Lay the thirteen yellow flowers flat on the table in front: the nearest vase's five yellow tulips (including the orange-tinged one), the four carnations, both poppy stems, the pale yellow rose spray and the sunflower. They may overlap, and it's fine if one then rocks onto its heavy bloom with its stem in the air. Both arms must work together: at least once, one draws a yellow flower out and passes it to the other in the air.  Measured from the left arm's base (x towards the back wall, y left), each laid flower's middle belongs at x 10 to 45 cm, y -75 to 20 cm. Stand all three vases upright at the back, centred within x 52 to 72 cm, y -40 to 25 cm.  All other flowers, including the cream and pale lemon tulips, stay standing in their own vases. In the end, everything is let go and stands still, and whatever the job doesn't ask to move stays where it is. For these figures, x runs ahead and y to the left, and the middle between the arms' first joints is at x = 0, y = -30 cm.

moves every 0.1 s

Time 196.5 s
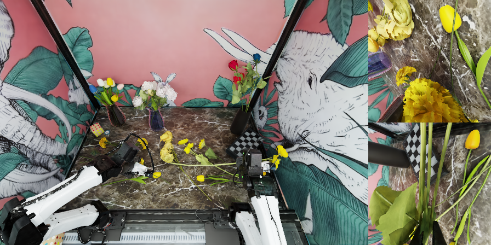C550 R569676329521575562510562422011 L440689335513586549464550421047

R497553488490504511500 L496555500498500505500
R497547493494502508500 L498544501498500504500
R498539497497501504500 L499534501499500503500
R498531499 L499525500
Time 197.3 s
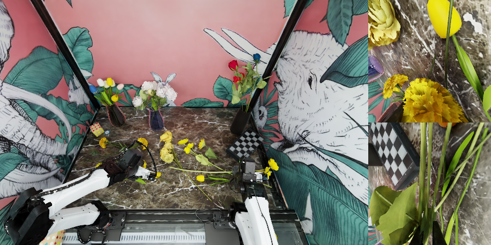C550 R568696327517580558502558419011 L441701337513585551464552423047

R500513498 L493520492495500505500
R500515497 L493518492494500505500
R500515496497499500500 L493518492494500505500
R500515496 L492519491494500505500
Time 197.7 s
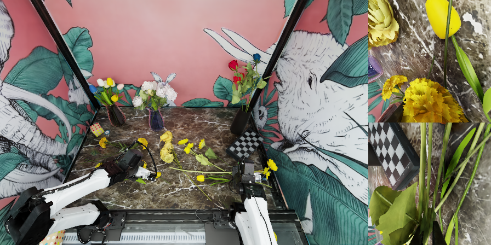C550 R568699327516580558502559419011 L441702337512585551463551422047

R500514496497499500500 L493516492495500504500
R500511496497499499500 L495510494496500503526
R501508496497499499500 L497505496498500502526
R501507496497499499500 L497504496498500502516
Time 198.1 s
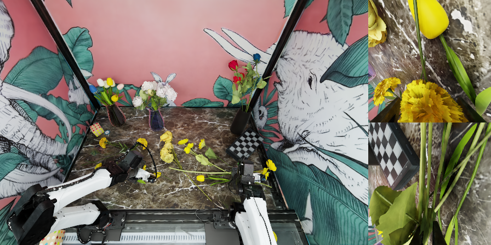C550 R567700328516579559502559420011 L440705335510587548462548421072

R501507495497499499500 L498502497
R501508495496499499500
R501507495496499499500
R500505496497499499526
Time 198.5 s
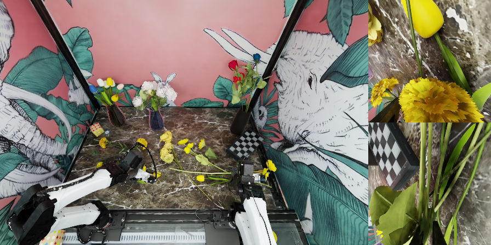C550 R568701327516579559502559419015 L439706335509588547461547420073

R500504496497499499526
R500504496497499499517
R500504497
R500504497
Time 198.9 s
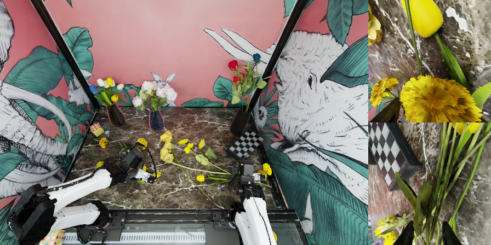C550 R568701327516580558504558419036 L439706335509588547461547420073

R500503497
R500501498
hold
hold
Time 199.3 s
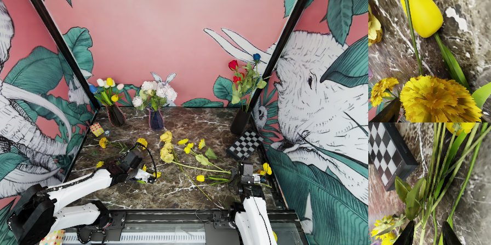C550 R568702326516581556504556418036 L439706335509588547461547421073

hold
hold
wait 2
R499492496 L500491497
R497485491 L499484492
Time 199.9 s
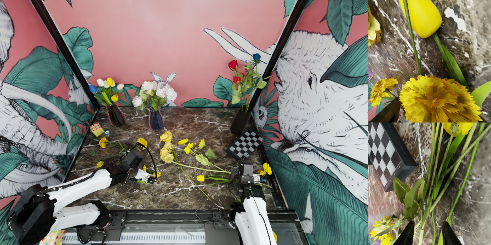C550 R568702325517582555504556417036 L439705334509588547461546420073

R494468480 L495465486502499497494
R491453473 L492448483503497494494
R491449469502499499540 L487445493506493488488
R493457464500497496540 L482453501507491485488
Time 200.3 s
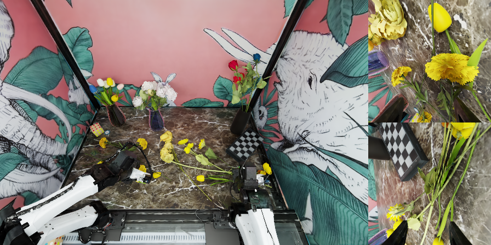C550 R564687320515578561508561421063 L437690332515583554468556424061

R500478476500494491540 L478468511507490483488
R506491491501492486520 L480473519508490481488
R513497510504491483512 L485476528510493480488
R514496523506488480500 L489477534512495479488
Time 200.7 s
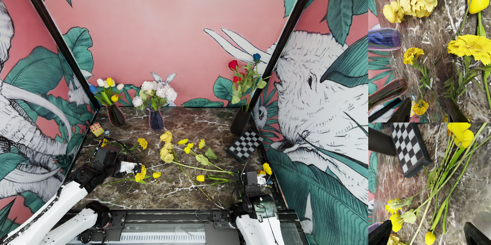C550 R565684317519575563522559423093 L428682338519575564493566425043

R510494523507490485500 L498484526510500484488
R508488531509488485500 L499485529511501484488
R508486538511487484500 L497484533513501483488
R507489536509489486500 L495485531512500485492
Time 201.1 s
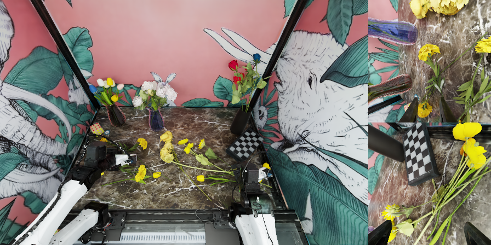C550 R569684323525569568538558427093 L423679346524566571509572431026

R507489540510487485500 L493485535513499485500
R507484544511486484500 L493482537515499483500
R507484541511487486500 L494482534514499484500
R507483544512486485500 L489480536515497483500
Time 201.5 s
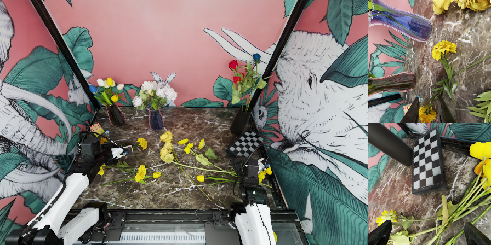C550 R573684333528563572552553433093 L418678356528557577522574437025

R508480546514486484500 L489478539517497482500
R507481542513487486500 L488480535515497484500
R507479544514486484500 L486479536516497483500
R508476546515486483500 L485476537517497482500
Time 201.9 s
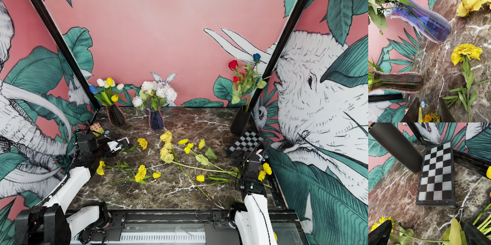C550 R577684343529556578565548441093 L413677366530545584538575446025

R507477541514487485500 L486478533516497484500
R508476542515487484500 L484478533516496484500
R508474544516486482500 L483474535518496483500
R507474539516487484500 L484476531516497485500
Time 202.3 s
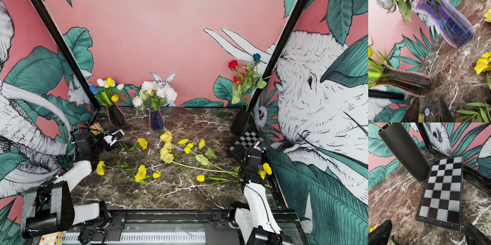C550 R581684353529549582576540449093 L407676376530533590553572456025

R507473540516486483500 L481474533517496484500
R507471541517485481500 L480467536519495484500
R505473536516487483500 L482466532519496486500
R505472538516486482500 L481465535519495485500
